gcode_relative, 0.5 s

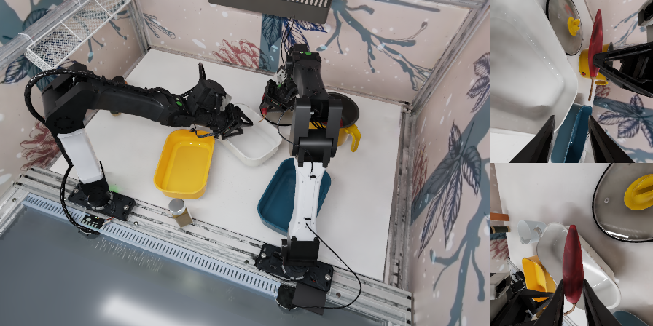R 427 -84 141, 4 54 -84, 21 -83 -52, 27. L 329 -44 136, 50 -63 -60, 20 -58 79, 46. Camera -252 -246 842, 53 18 -83, 33 -94 0

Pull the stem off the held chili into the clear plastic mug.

T1 G91 G1 X0.4 Y-1.3 Z-0.9 A0.1 B-0.1 C-0.2 S24.7
T2 G91 G1 X-0.6 Y0.4 Z-1.6 A0.4 B0.3 C-0.2 S45.5
